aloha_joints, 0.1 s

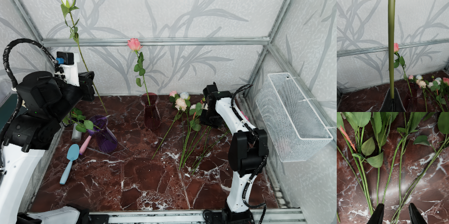R joints 8 112 99 -68 3 29, 406 -259 127, 15 -2 -99, -36 -93 -4, 35. L joints -18 71 97 -32 -3 0, 356 198 501, 96 -25 -11, -26 -97 -1, 1. Camera -114 -51 882, 63 -1 -78, -2 -100 0
[-0.306, 1.244, 1.699, -0.566, -0.061, 0.007, 0.01, 0.134, 1.950, 1.736, -1.194, 0.047, 0.504, 0.37]

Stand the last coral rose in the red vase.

[-0.306, 1.243, 1.699, -0.566, -0.061, 0.007, 0.00, 0.128, 1.961, 1.743, -1.236, 0.066, 0.504, 0.39]
